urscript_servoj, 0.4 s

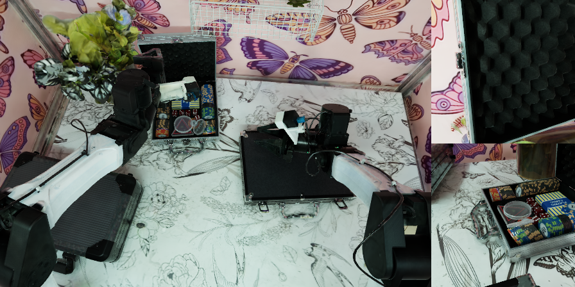R joints 6 130 83 9 -72 -36, 480 -98 114, 15 97 -18, 99 -15 -2, 36. L joints -17 115 84 16 -16 86, 589 176 223, 97 -1 -26, -26 -1 -97, 94. Camera 141 -17 775, 42 5 -91, 10 -100 -1
servoj([0.1000, 2.2638, 1.4407, 0.1606, -1.2592, -0.6312]) # right
rq_move(160) # right
servoj([-0.3054, 2.0151, 1.4627, 0.2848, -0.2752, 1.4957]) # left
rq_move(4) # left

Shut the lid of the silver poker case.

rq_move(163) # right
servoj([-0.2717, 2.1741, 1.7043, 0.1932, -0.2461, 1.5048]) # left
rq_move(3) # left
